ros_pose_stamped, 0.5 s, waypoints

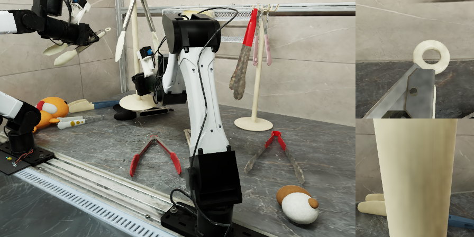R 346 156 178, 29 96 2, 95 -29 9, 17. L 299 297 309, 97 3 -24, 2 -100 -4, 13. Camera -374 -458 372, 80 49 -34, 53 -85 0
right_pose: {position: {x: 0.3459, y: 0.1556, z: 0.1782}, orientation: {x: -0.543, y: -0.441, z: -0.591, w: 0.402}}
right_gripper: {position: 0.0169}
left_pose: {position: {x: 0.2991, y: 0.2972, z: 0.3093}, orientation: {x: -0.788, y: 0.004, z: -0.615, w: 0.020}}
left_gripper: {position: 0.0134}

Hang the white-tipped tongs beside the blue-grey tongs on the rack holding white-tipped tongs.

right_pose: {position: {x: 0.3376, y: 0.1601, z: 0.1930}, orientation: {x: -0.487, y: -0.433, z: -0.633, w: 0.418}}
right_gripper: {position: 0.0000}
left_pose: {position: {x: 0.2990, y: 0.2974, z: 0.3079}, orientation: {x: -0.791, y: 0.006, z: -0.612, w: 0.020}}
left_gripper: {position: 0.0000}
